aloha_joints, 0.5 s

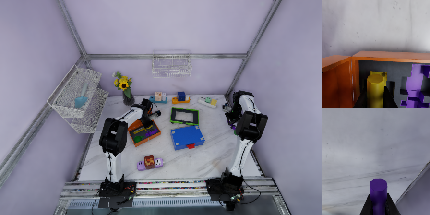R joints -19 131 117 -84 5 -32, 383 -448 75, -16 -3 -99, 22 -97 -1, 17. L joints -20 115 85 -47 5 41, 398 142 55, 20 -16 -97, -87 -48 -10, 20. Camera -128 63 874, 64 -1 -77, -2 -100 0
[-0.342, 2.004, 1.490, -0.825, 0.088, 0.720, 0.22, -0.326, 2.281, 2.037, -1.469, 0.080, -0.550, 0.19]

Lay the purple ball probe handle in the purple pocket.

[-0.345, 2.017, 1.446, -0.775, 0.078, 0.720, 0.05, -0.321, 2.245, 2.070, -1.515, 0.082, -0.547, 0.02]
